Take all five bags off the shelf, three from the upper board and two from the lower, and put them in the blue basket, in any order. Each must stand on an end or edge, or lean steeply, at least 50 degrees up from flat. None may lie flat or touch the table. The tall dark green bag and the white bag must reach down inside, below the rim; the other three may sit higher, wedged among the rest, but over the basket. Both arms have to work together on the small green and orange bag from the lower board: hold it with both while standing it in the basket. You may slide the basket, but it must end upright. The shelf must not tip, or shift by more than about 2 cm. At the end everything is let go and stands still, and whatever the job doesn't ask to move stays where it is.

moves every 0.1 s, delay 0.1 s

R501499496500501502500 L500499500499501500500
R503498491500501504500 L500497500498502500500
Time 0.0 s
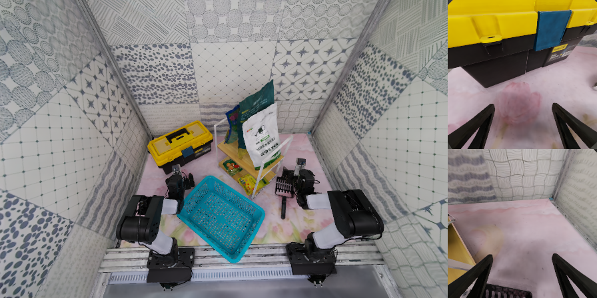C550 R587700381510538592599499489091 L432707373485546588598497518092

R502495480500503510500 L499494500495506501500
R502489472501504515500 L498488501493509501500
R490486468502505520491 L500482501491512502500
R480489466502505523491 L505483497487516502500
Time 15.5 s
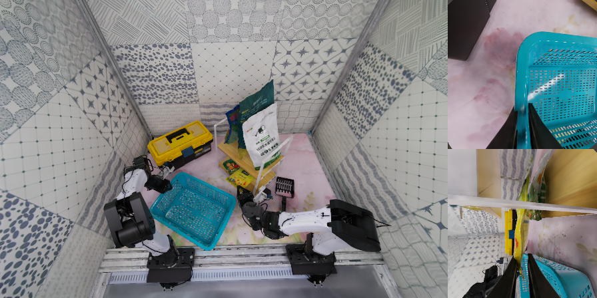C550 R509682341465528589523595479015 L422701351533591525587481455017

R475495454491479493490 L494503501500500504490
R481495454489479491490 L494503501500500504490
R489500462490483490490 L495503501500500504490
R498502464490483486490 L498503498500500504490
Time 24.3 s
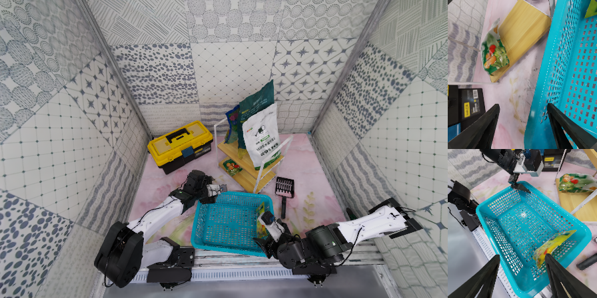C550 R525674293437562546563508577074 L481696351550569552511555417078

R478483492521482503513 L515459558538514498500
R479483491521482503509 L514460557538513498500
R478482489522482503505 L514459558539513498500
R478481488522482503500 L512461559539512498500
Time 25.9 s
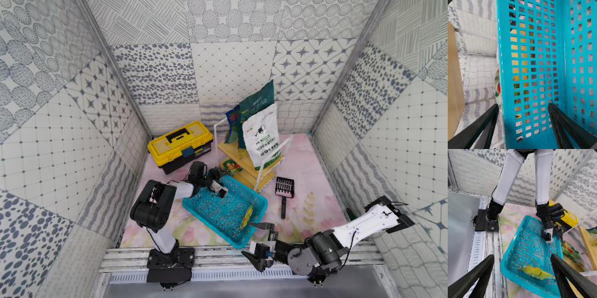C550 R511661285413531538526463589087 L493703368578548540466587464080

R496500494499496501500 L498469544523496498500
R497501496 L497468542521494497500
R498502498 L496467540519492497500
R499502500 L495467539517490496500
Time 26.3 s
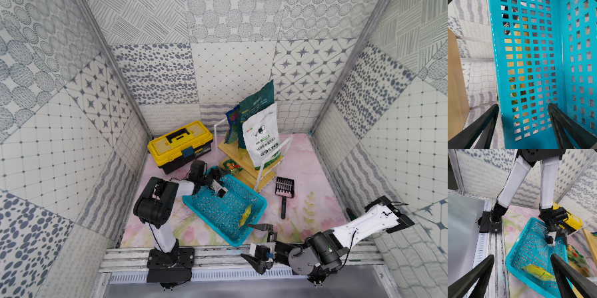C550 R510661283411530535523464590087 L494704369580546538464588470080

R500502500 L495468539517490496500
L495467539517490496500
L495468537516490496500
L496472530514491497500
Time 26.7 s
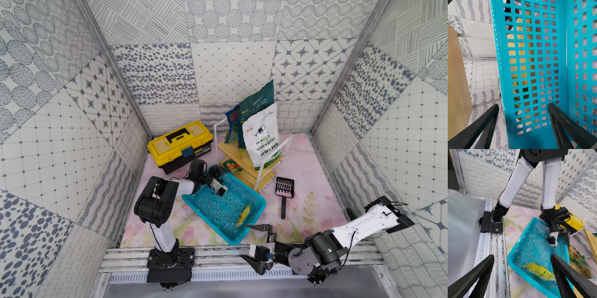C550 R510661283411530534522464591087 L493701373579543543465590473080

L498479521511494497500
L499484513509496498500
L500487509507498498500
L501490506505499499500
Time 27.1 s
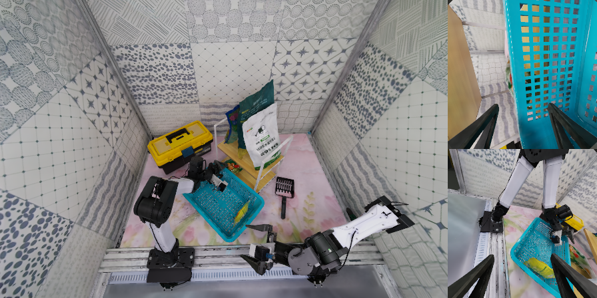C550 R510661283411531534522464591087 L492697378577539550468592478080

L501493503503500499500
L501496501
L501498499
L501499498
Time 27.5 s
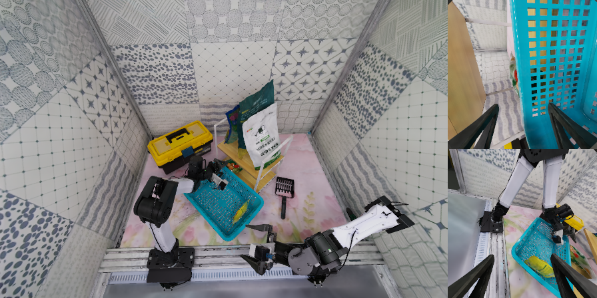C550 R510661283411531534522464591087 L492696379577537552468593480080

L501500498
L501500498
L501500498
L501500498
L501500498
L501500498
L501500498
L501500498
L500500498
L501500498
R500501501498502499500 L500499497
R500502502497503499500 L499497497
R501503506493507499500 L498492496
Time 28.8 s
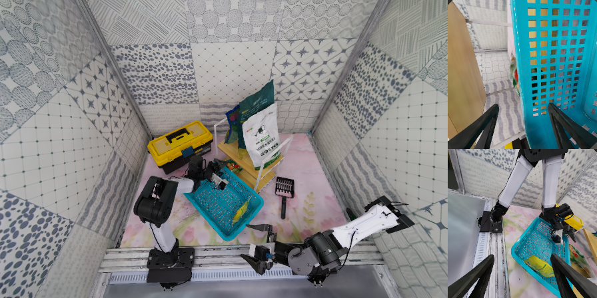C550 R510662283412532535523464590087 L492696379577537552468593480080

R501501509489510501500 L497488495
R502499513485514502500 L495483493
R501497515481517503500 L494480491
R502498516480519503500 L491478488
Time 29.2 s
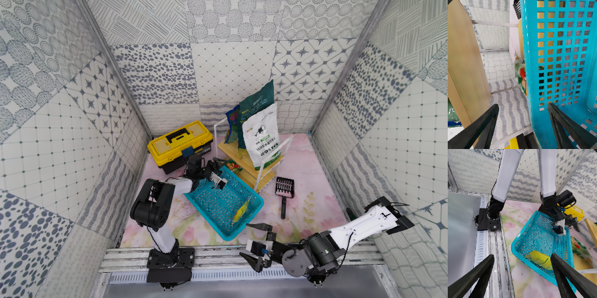C550 R510665286417537541532473591087 L491690378577536553469593482080

R502500517479521503500 L489477486
R504502517479521502500 L487478484
R505503517479521502500 L486479482497501501500
R506503516479521503500 L486480481496501501500
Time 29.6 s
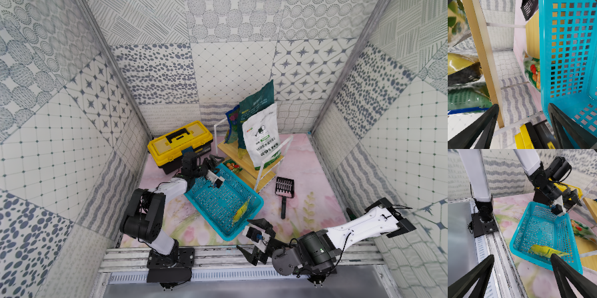C550 R510666291426546549550490586087 L487680375577535554469594484080

R505504514479521503500 L486480480496501501500
R505505513479521502500 L491490485495501501500
R505506512479521502500 L496499490495502501500
R506506511479520502500 L500508494495502501500
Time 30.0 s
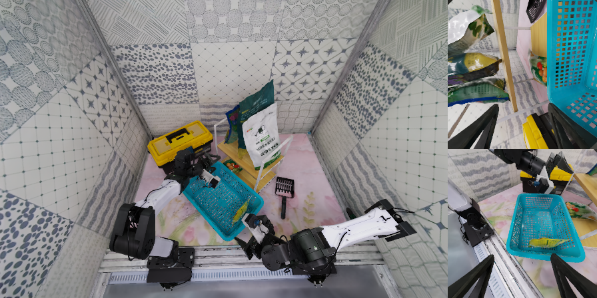C550 R510667296437554555568505573087 L484672371577535554469594484080

R506507510479520501500 L500510495495501501500
R506507509478520501500 L500509497496501500500
R506507508478519501500 L500508497497500500500
R507508507478519501500 L501506498
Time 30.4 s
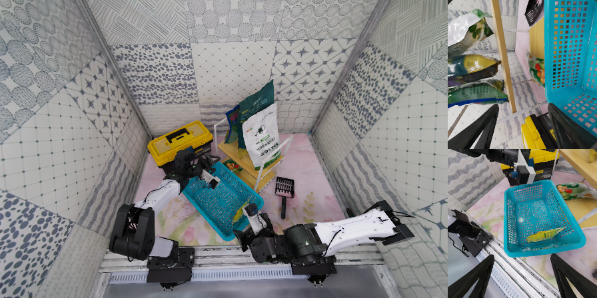C550 R511669300448564556581518555087 L483673370577536552468593483080

R507508506479519500500 L501507498
R506508505479519500500 L501506498
R506508505479520500500 L501506498
R507508504479520500500 L501506498
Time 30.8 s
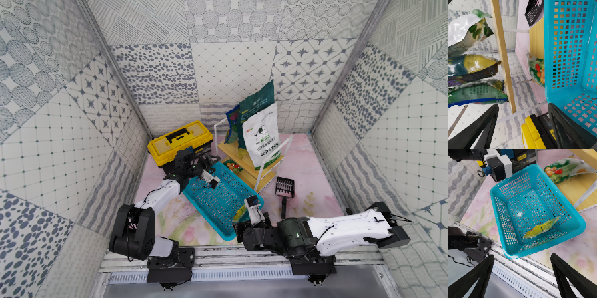C550 R511672303458574553590527533087 L483673370577536552468593482080

R508508504479520500500 L500505499
R508507503479520499500 L500504500
R508507503479520499500 L500502501
R507507502479519499500
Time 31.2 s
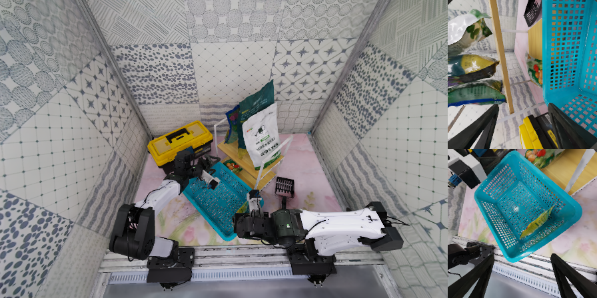C550 R512674307468583547595532508087 L483674370577537552468593481080

R508508501479519499500
R508507501479519499500
R507506500478520499500
R507506500478520499500
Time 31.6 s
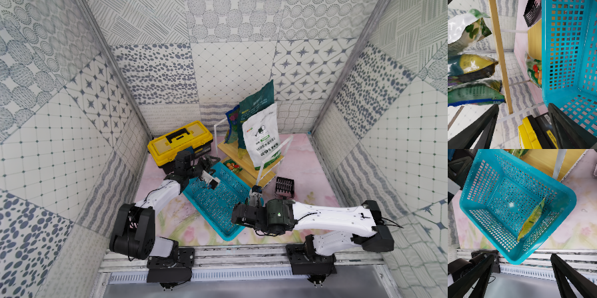C550 R513676310477590537593531482087 L483675370577537552468593480080

R507506500478520498500
R508507499478519498500
R507506499478519498500
R507506498478519498500
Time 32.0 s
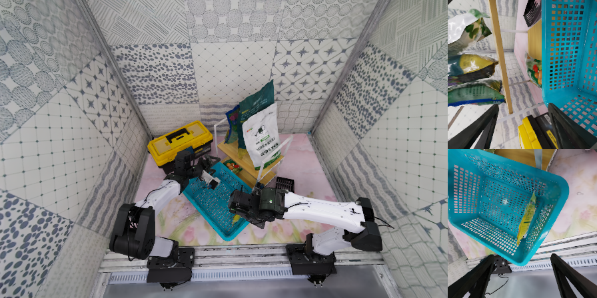C550 R513678313483596524587526458087 L483675370577537552468593480080

R506505499478519498500
R506505499478519498500
R507504499478519498500
R506506495482514498500
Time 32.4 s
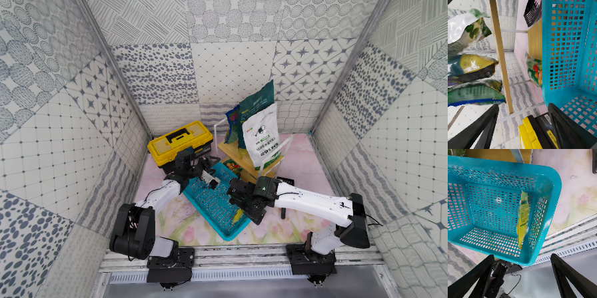C550 R513680316486599510576517437087 L483674370577537552468593481080

R506508492486509498500
R505508490490505498500
R505510491492503498500
R506512493493503497500
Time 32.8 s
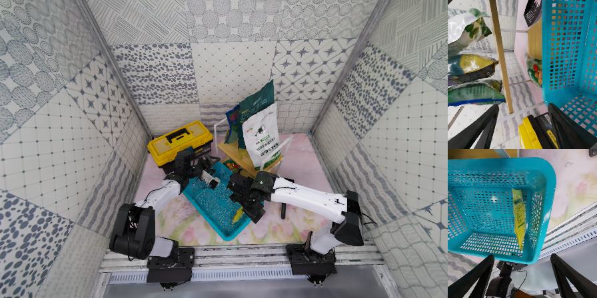C550 R513682316486599503571512431087 L483675370577537552468593481080

R506513495494502497500
R505511496494502498500
R504508495495502498500
R504506495495501498500
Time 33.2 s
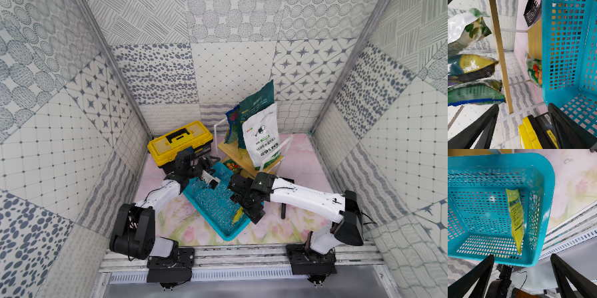C550 R514685316486599501570511430087 L483675370577537552468593481080

R504504494496501497500
R505504494496501497500
R505504494496501497500
R505504494496500497500
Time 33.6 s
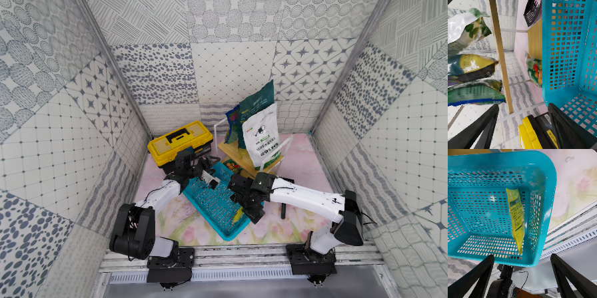C550 R513685316485599501570511429087 L483675370577537552468593481080

R506504494496500497500
R506503495497500497500
R505502497498500498500
R503501498
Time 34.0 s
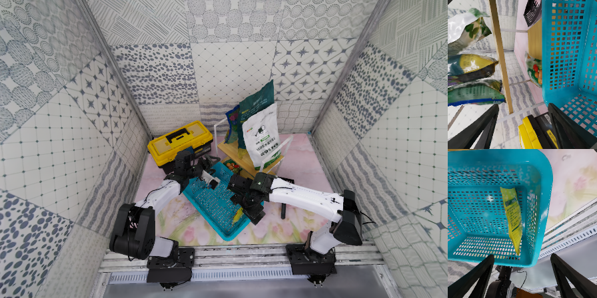C550 R514685315487599498570508429087 L483675370577537552468593481080

hold
hold
hold
hold
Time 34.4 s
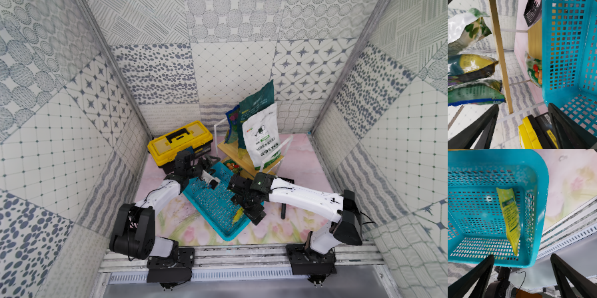C550 R515686315488599498570507429087 L483675370577537552468593481080

R500503501
R500506500
R500512499500501500500
R497517499
R494519501
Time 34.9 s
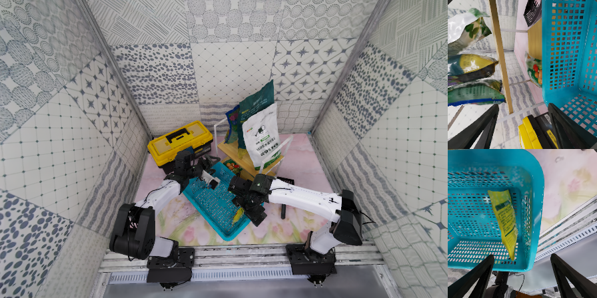C550 R517690314491600496570504428087 L483675370577537552468593481080

R492519502
R489519503502500503500
R488520503502500503500
R489522502
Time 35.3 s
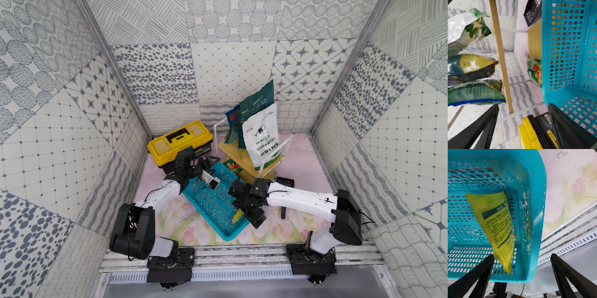C550 R516695314489599497569505428087 L483675370577537552468593481080

R492526501
R497524498
R501519496498499497500
R499505496503498503500
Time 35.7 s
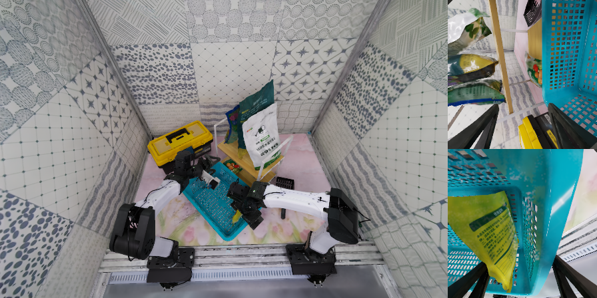C550 R515702314491600496568504427087 L483675370577537552468593481080

R499498495507497507500
R501496493509496509478
R500492494510496511478
R498491496510497511468
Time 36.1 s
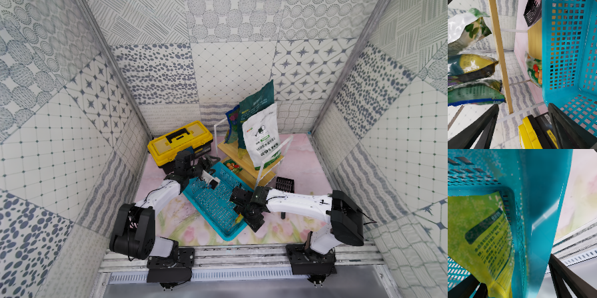C550 R518704311486599500570510429066 L483675370577537552468593481080

R497493498510498510479
R497493498507498506460
R497494500505499504465
R497494500503499502477
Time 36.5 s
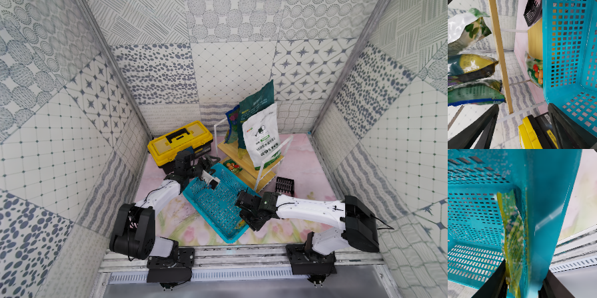C550 R518703310480598505570518431032 L483675370577537552468593481080

R497494501503499502480
R497494501503499502480
R497494501503499502480
R497494501503499502490
R497495501503499502490
